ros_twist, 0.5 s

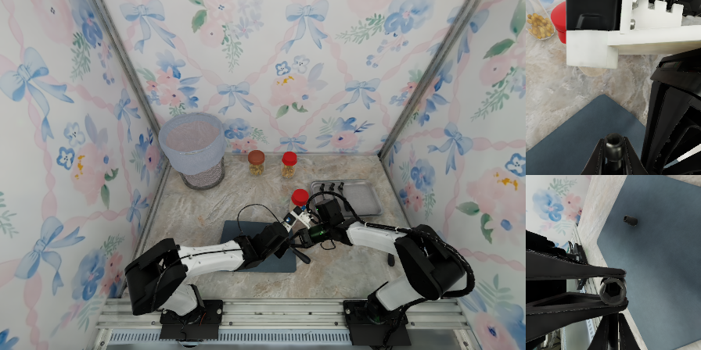R 206 -28 100, -13 87 -47, 43 -38 -82, 10. L 235 -6 111, 59 -48 -65, -68 -73 -8, 15. Camera -117 74 901, 63 0 -78, 0 -100 1

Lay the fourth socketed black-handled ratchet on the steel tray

right_twist: {linear: {x: 0.001, y: 0.001, z: 0.000}, angular: {x: 0.00, y: 0.01, z: 0.01}}
right_gripper: {position: 0.000}
left_twist: {linear: {x: -0.011, y: -0.007, z: -0.004}, angular: {x: -0.01, y: 0.05, z: -0.04}}
left_gripper: {position: 0.000}
